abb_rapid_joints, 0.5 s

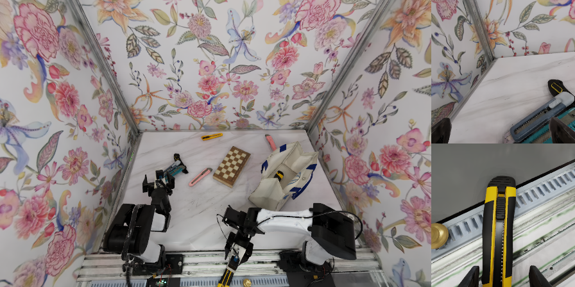R joints 66 96 50 -36 -42 -83, 7 2 41, -58 35 -74, 48 88 4, 50. L joints -5 91 10 74 -26 12, 351 348 121, 93 35 -10, 32 -92 -24, 96. Camera -89 79 899, 63 -2 -77, -2 -100 1
T_ROB_R: MoveAbsJ [65.7,96.2,49.9,-36.2,-42.2,-83.0], vmax, fine, tool0;
T_ROB_R: g_MoveTo 49.6;
T_ROB_L: MoveAbsJ [-5.2,90.6,10.0,73.6,-26.4,11.5], vmax, fine, tool0;
T_ROB_L: g_MoveTo 95.6;

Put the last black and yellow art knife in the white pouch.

T_ROB_R: MoveAbsJ [66.5,99.4,47.9,-32.7,-41.6,-81.2], vmax, fine, tool0;
T_ROB_R: g_MoveTo 49.8;
